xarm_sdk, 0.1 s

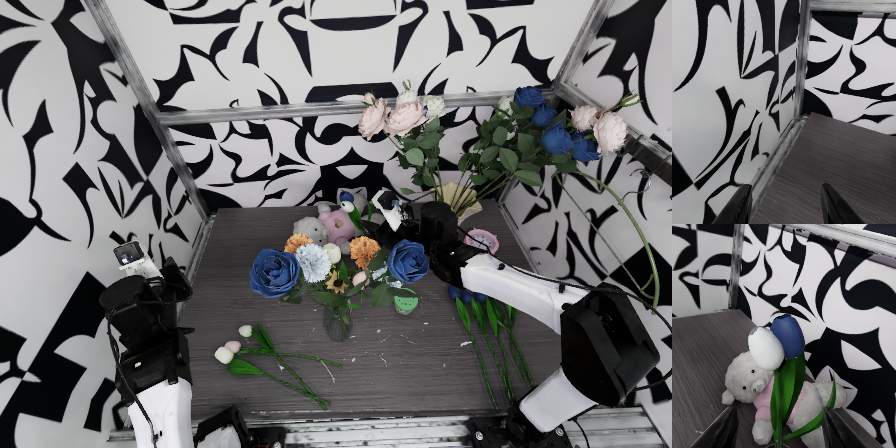R 434 -23 283, 72 67 -18, 69 -67 27, 50. L 278 436 325, 88 41 -23, 43 -90 0, 41. Camera -75 68 824, 67 0 -74, -4 -100 -3
right.set_servo_cartesian([433.8, -22.6, 283.5, 123.3, -71.3, 101.2])
right.set_gripper_position(457)
left.set_servo_cartesian([278.5, 436.5, 325.5, 178.9, -77.0, 26.2])
left.set_gripper_position(371)

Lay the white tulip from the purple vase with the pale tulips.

right.set_servo_cartesian([429.8, -15.4, 292.5, 116.8, -71.2, 108.6])
right.set_gripper_position(463)
left.set_servo_cartesian([278.5, 436.4, 325.3, 179.1, -76.8, 26.0])
left.set_gripper_position(365)
